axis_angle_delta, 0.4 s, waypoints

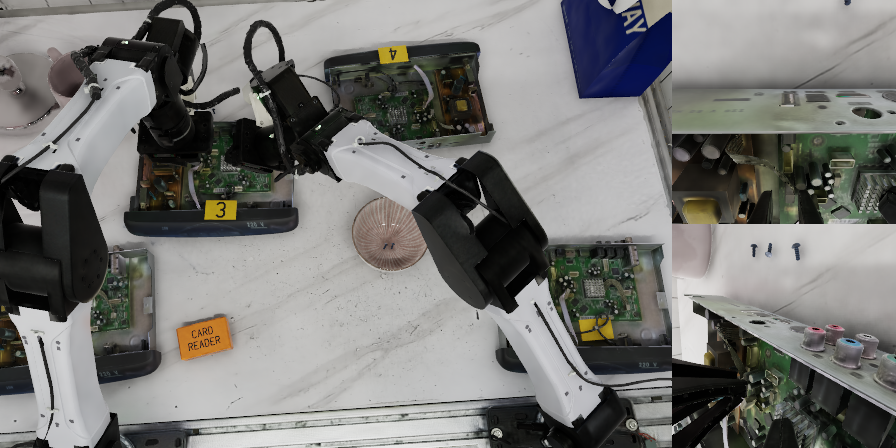R 428 137 33, 17 74 -66, 9 -68 -73, 0. L 429 202 34, -1 0 -100, -4 -100 0, 16. Camera 39 -1 833, 32 -2 -95, -7 -100 0

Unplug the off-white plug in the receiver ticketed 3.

right position: -0.7 -1.0 -2.7; rotation: -0.77 0.58 -0.26 4.3
left position: 0.0 -0.2 -0.2; rotation: 0.10 0.42 -0.90 0.4; gripper: 1.6
